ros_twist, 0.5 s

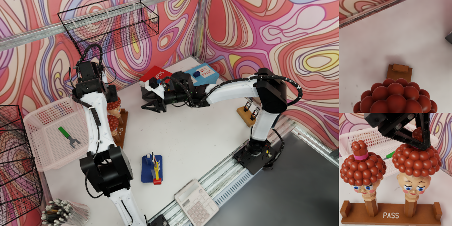R 400 34 227, 54 80 -24, 83 -56 0, 49. L 517 147 234, 55 -26 -79, -43 -90 0, 25. Camera -49 218 805, 48 -33 -81, -59 -81 -1

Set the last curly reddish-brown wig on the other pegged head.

right_twist: {linear: {x: 0.000, y: 0.000, z: 0.000}, angular: {x: 0.00, y: 0.00, z: 0.00}}
right_gripper: {position: 0.049}
left_twist: {linear: {x: -0.001, y: 0.001, z: -0.001}, angular: {x: 0.01, y: 0.00, z: 0.02}}
left_gripper: {position: 0.000}
